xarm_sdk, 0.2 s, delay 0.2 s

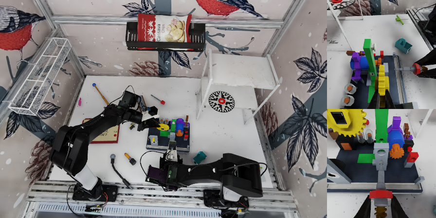R 186 -47 86, 85 -4 -52, -4 -100 0, 27. L 293 23 162, -7 -87 -48, -100 7 2, 8. Camera -108 -19 932, 54 2 -84, 4 -100 0
right.set_servo_cartesian([185.6, -47.1, 86.1, -179.8, -58.6, -2.6])
right.set_gripper_position(248)
left.set_servo_cartesian([292.8, 23.2, 162.2, 178.0, -61.3, -92.0])
left.set_gripper_position(71)

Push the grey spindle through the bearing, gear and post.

right.set_gripper_position(0)
left.set_servo_cartesian([295.2, 14.2, 151.4, 180.5, -60.3, -93.6])
left.set_gripper_position(0)
